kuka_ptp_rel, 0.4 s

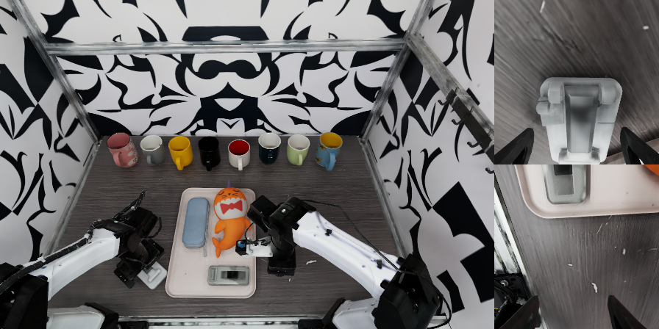R joints 44 79 64 -76 0 -43, 158 -154 127, -1 -1 -100, 100 -5 -1, 68. L joints -21 76 38 -50 -1 -73, 174 238 23, 0 0 -100, 79 -61 0, 87. Camera -118 -64 897, 62 -1 -78, -1 -100 0

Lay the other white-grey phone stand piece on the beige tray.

R: PTP_REL {A1 0.10, A2 0.14, A3 -0.09, A4 0.16, A5 0.00, A6 0.01}
R: GRIP(69.2)
L: PTP_REL {A1 0.20, A2 -0.09, A3 -0.03, A4 -0.02, A5 0.00, A6 0.15}
L: GRIP(88.0)
